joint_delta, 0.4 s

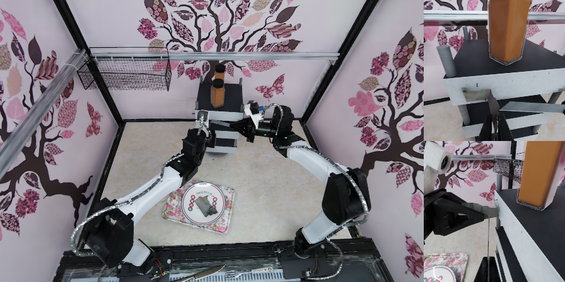R joints 13 95 72 15 -58 -5, 405 -62 316, 31 95 -8, 95 -31 -2, 2. L joints -41 88 66 13 -21 -4, 413 42 318, 94 -31 -12, -31 -95 0, 7. Camera -112 80 870, 62 -7 -78, -9 -100 2

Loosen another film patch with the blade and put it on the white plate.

R441454470468443479498 L502474474506506504493
